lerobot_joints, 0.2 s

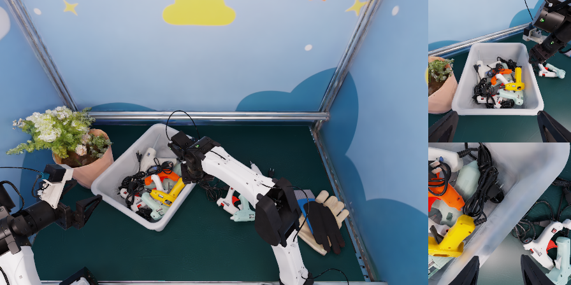R joints 46 117 111 -67 12 35, 346 -6 152, 34 3 -94, 15 -99 2, 49. L joints 38 43 67 -75 57 46, 188 275 324, 79 -45 -43, -50 -87 1, 91. Camera -136 -52 895, 65 -1 -76, 0 -100 1
{"right_j1.pos": 46.2, "right_j2.pos": 117.5, "right_j3.pos": 110.6, "right_j4.pos": -67.1, "right_j5.pos": 12.3, "right_j6.pos": 34.6, "right_grip.pos": 53, "left_j1.pos": 37.7, "left_j2.pos": 43.3, "left_j3.pos": 66.9, "left_j4.pos": -74.5, "left_j5.pos": 56.7, "left_j6.pos": 45.8, "left_grip.pos": 99}

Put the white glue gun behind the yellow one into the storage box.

{"right_j1.pos": 41.5, "right_j2.pos": 114.5, "right_j3.pos": 111.4, "right_j4.pos": -72.1, "right_j5.pos": 14.9, "right_j6.pos": 45.0, "right_grip.pos": 52, "left_j1.pos": 37.7, "left_j2.pos": 43.3, "left_j3.pos": 66.9, "left_j4.pos": -74.5, "left_j5.pos": 56.7, "left_j6.pos": 45.8, "left_grip.pos": 100}
